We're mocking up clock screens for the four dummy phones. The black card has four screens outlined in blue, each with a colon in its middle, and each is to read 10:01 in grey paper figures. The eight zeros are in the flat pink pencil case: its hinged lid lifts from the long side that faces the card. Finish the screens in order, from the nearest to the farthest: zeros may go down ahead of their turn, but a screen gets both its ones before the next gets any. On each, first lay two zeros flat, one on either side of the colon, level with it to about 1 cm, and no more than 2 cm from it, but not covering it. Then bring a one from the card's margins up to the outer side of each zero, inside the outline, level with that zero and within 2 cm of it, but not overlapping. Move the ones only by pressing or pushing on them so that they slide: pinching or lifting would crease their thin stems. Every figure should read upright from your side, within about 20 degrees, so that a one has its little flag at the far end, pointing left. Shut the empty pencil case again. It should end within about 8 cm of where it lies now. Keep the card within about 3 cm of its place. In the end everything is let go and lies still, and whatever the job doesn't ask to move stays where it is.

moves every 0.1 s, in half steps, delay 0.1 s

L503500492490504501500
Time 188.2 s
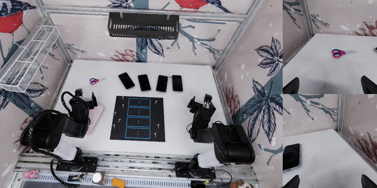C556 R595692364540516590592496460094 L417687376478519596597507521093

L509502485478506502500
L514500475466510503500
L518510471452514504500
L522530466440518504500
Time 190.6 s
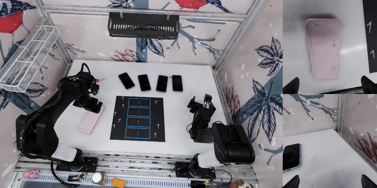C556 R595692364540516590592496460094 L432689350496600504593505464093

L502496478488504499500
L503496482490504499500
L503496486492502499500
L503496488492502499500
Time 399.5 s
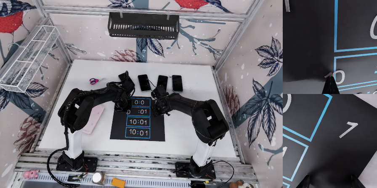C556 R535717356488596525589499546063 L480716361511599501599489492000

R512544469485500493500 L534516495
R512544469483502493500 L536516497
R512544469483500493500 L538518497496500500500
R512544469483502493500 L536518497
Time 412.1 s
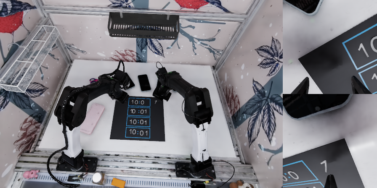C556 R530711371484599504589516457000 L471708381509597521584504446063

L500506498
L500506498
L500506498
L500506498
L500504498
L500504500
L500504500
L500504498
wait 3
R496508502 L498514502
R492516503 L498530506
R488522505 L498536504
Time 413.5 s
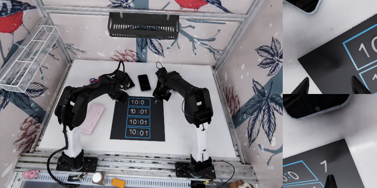C556 R530711372484599504589516457000 L471709381509597521584504446063

R486526503 L496540502
R486524501 L494532496
R486518501 L492526499
R490512499 L492522495
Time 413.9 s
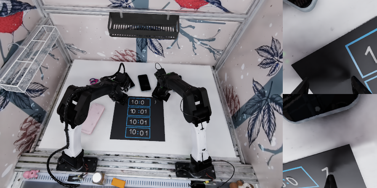C556 R529714372484599504589516457000 L471714381508598520584504446063

R494510496 L489522491
R496508496 L489526491498500500500
R496508494 L489534487496500502500
R496508494 L489532487
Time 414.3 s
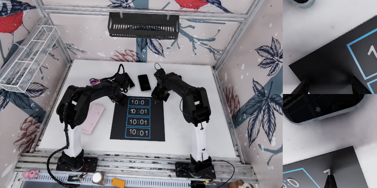C556 R529714373483599505589517457000 L471715380509597521584504446063

R498508494 L489532487
R498508494 L489532487
R500508494 L489532487
R502506494 L489532487
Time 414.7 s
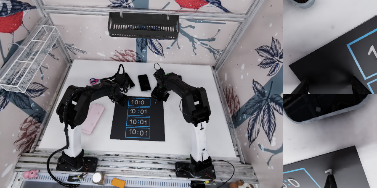C556 R528715373483598505589517457000 L471715380509597521584504446063

R502504496 L489532487
L489532487
L489532487
L489532487
R500512500 L487540481492500505500
R500526500 L482546475490500505500
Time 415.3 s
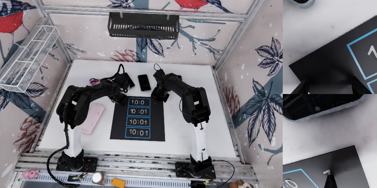C556 R528715372484599504589517457000 L471715380509597521584504446063

R500526500 L482546475490500505500
R500522498 L482546475490500505500
R496520494 L482546475488500507500
R491520491 L482546475488500507500
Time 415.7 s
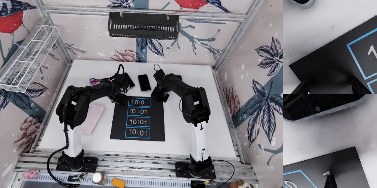C556 R528716372483599504589517457000 L471715380510597522584504446063

R485520487 L482546475488500507500
R481520485498498498500 L482546475488500507500
R475520486500492498500 L482546475488500507500
R471522484500486500500 L482546475488500507500
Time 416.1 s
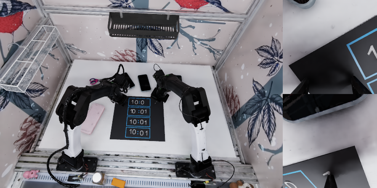C556 R528716372485599505589515456000 L471715380510597522584504446063

R463522485500476502500 L482546475488500507500
R455522483500468502500 L482546475488500507500
R447522484500458502500 L482546475488500507500
R449522486500452500500 L482546475488500507500
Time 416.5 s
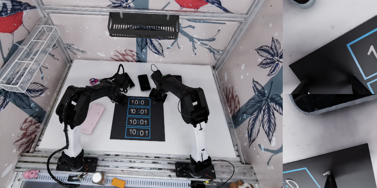C556 R525716372485599507592516464000 L471715380510597522584504446063

R453522489500452500500 L482546475488500507500
R457522487498452500500 L482546475488500507500
R461522487498458500500 L482546475488500507500
R465524485496462498500 L482546475488500507500
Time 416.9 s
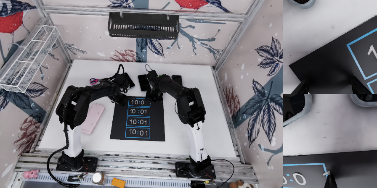C556 R520716372484599507598516485000 L471715380510597522584504446063

R461524485496472500500 L482546475488500507500
R457524483494478500500 L482546475488500507500
R465524483494486500500 L482546475488500507500
R475524484494488500500 L482546475488500507500
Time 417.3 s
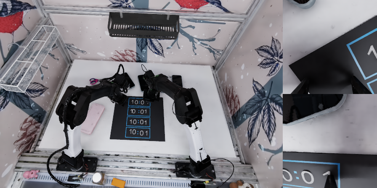C556 R516716373484598507598516494000 L471715380510597522584504446063

R485524485492492499500 L482546475488500507500
R489524485492492499500 L482546475488500507500
R491524485492492499500 L484546475488500507500
R491524485494492500500 L482546475488500507500
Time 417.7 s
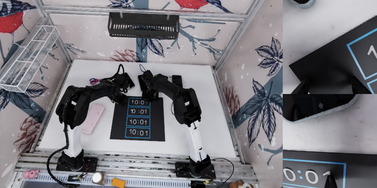C556 R515716372484599506599516495000 L471715380510597522584504446063

R491524485494492500500 L482546475488500507500
R491524485494492500500 L482546475488500507500
R491524485492492499500 L482546475488500507500
R495524492496496500500 L491510487494500502500
R498524502500500502500 L500476500500500500500
R498460502 L498442500
R498396500 L498410500
R502398496504490504540 L511418489498490500460
R505418490511482507540 L520438474494482502460
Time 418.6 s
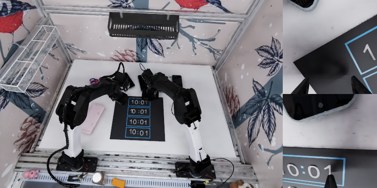C556 R515709374484598508598517495015 L471709381509597520584503447045

R518458471515468507540 L530464452486468505460
R522468468519458511525 L542482439479460508476
R517460483529452516517 L545488434477452508488
R510450497536450521505 L539498437475446510500
